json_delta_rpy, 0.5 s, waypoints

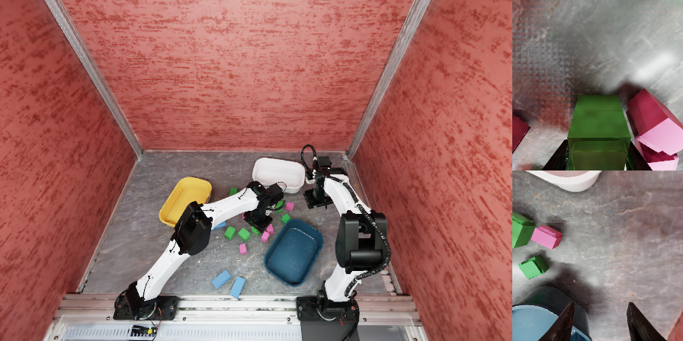R 354 -306 114, 17 -5 -98, 24 -97 9, 50. L 292 -70 26, -4 2 -100, -65 -76 1, 49. Camera -114 -64 906, 63 0 -78, 0 -100 0

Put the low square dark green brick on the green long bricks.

{"right": {"position": {"x": -2.7, "y": 17.2, "z": -1.7}, "rotation": {"roll": -0.4, "pitch": 2.0, "yaw": 3.0}, "grip": 0.52}, "left": {"position": {"x": -0.6, "y": 15.2, "z": 56.4}, "rotation": {"roll": -4.8, "pitch": -6.9, "yaw": 3.3}, "grip": 0.52}}
